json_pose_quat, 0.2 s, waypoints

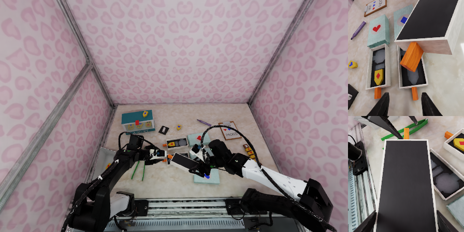R 171 -36 136, 10 76 -64, 86 -39 -32, 69. L 239 136 113, 23 -76 -61, -94 -2 -33, 42. Camera -112 66 893, 64 0 -77, -1 -100 0
{"right": {"position": [0.171, -0.036, 0.136], "rotation": [0.341, -0.796, -0.434, -0.250], "gripper": 0.069}, "left": {"position": [0.239, 0.136, 0.113], "rotation": [0.183, 0.588, -0.677, 0.403], "gripper": 0.042}}

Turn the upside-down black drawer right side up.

{"right": {"position": [0.167, -0.057, 0.143], "rotation": [0.447, -0.786, -0.381, -0.191], "gripper": 0.028}, "left": {"position": [0.231, 0.133, 0.133], "rotation": [0.137, 0.504, -0.709, 0.473], "gripper": 0.052}}
